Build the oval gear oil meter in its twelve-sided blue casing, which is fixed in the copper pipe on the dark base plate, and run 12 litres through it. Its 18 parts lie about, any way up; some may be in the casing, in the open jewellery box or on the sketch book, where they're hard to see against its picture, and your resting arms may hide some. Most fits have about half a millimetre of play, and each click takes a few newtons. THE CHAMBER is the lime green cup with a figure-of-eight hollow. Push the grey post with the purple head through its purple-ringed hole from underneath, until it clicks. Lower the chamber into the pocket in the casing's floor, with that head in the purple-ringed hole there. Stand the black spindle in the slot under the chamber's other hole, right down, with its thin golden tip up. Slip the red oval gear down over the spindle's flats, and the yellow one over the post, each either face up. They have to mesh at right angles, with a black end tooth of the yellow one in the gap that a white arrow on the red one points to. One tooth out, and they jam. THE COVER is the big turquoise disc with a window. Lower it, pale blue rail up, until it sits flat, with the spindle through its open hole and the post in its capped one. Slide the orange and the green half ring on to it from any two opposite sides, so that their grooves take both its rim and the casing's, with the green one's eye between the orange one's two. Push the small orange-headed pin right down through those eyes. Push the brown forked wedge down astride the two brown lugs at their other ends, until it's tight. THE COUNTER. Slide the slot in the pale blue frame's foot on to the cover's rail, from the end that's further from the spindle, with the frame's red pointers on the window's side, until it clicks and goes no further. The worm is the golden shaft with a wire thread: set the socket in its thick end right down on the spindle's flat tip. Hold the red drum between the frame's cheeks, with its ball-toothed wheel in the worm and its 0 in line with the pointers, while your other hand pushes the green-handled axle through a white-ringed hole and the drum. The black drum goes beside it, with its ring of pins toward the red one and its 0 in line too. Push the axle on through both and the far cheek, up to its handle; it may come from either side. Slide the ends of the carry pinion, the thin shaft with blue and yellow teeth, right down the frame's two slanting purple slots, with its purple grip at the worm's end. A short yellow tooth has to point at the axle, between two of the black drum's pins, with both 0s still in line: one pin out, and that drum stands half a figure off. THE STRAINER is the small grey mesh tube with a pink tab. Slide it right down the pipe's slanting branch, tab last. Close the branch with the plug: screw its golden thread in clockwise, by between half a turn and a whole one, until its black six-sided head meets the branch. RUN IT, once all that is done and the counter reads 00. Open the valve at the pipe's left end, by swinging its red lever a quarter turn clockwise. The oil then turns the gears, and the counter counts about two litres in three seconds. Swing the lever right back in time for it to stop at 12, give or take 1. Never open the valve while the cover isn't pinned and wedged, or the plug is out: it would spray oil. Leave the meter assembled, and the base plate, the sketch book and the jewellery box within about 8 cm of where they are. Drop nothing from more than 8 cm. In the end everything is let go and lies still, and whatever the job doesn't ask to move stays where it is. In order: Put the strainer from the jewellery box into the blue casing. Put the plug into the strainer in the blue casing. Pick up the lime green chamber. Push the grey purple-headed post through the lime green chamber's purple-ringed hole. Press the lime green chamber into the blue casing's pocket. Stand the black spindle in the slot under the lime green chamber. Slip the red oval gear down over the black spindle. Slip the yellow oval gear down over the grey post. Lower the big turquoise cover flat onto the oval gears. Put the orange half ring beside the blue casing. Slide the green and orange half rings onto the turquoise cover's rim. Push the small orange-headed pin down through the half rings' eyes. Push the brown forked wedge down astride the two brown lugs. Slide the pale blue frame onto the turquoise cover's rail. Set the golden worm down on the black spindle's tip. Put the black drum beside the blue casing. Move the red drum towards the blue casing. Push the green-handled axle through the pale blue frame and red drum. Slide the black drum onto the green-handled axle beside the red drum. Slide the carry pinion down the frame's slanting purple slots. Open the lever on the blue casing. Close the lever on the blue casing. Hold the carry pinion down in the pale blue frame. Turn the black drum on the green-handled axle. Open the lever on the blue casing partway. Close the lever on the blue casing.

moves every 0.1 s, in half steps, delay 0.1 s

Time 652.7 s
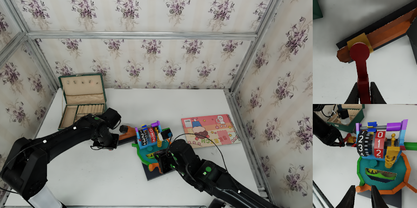C550 R501675332445561557582526551024 L446702352503599515599499484016

L462500507504560502500
L463500508504562502500
L465500510506562501500
L466500512506560501500
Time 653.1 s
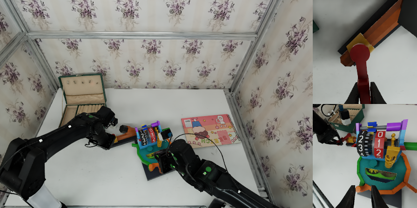C550 R501675332445561557582526551024 L443702354508599513591498458016

L467500513506560501500
L468500515506560501500
L470502516504560502500
L471502518502558503500
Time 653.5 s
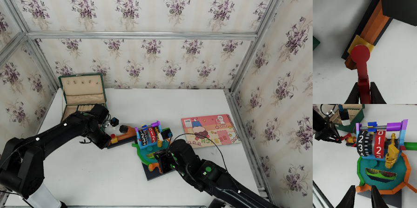C550 R501675332445561557582526551024 L440701356513599512576498435016

L471502518501558504500
L475506510500542503500
L476506509500540503500
L478508507500540503500
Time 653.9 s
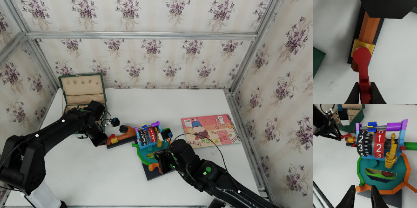C550 R501675332445561557582526551024 L438701359515598510558500418016

L477508510498536504500
L477508510497538502500
L479508512497538502500
L479508509497536502500
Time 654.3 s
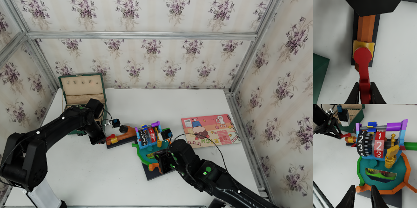C550 R501675332445561557582526551024 L436701361515598508543501409016

L482508504497526500500
L486508498497516500500
L486508495496508498500
L486508495494504499500
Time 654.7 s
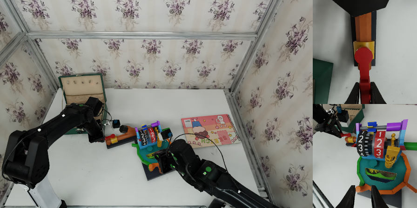C550 R501675332445561557582526551024 L436701362516598507531502405016

L486508495
L486508495
L488508494
L488508494
